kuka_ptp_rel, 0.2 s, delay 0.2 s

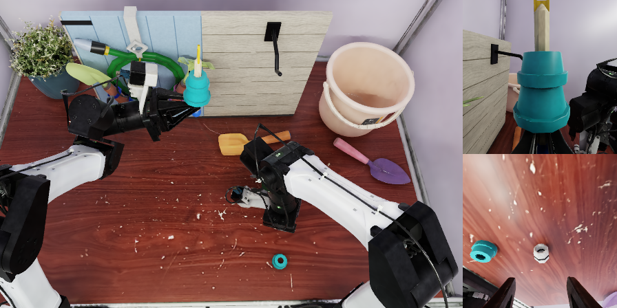R joints 35 97 66 -68 9 -36, 220 -181 73, -8 -23 -97, 95 -32 0, 52. L joints -18 108 59 73 64 -31, 384 29 286, 13 -98 17, -98 -10 18, 11. Camera -7 -7 861, 44 -6 -90, -2 -100 5

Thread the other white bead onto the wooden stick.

R: PTP_REL {A1 -0.26, A2 -0.46, A3 -4.22, A4 4.65, A5 0.85, A6 -3.01}
R: GRIP(50.9)
L: GRIP(0.0)
